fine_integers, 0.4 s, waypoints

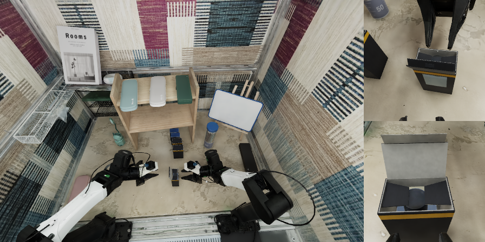R 219 -56 95, 4 94 -35, 100 -4 0, 32. L 214 84 161, 22 -80 -56, -98 -16 -14, 22. Camera -83 -31 900, 64 -4 -77, -6 -100 0
21872,-5623,9456,-15028,-14433,-10468,3213,21376,8368,16112,17707,-16177,10785,2246

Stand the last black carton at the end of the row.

21610,-5626,9481,-14859,-14358,-10557,3140,21623,8335,16466,17648,-16274,10979,2202
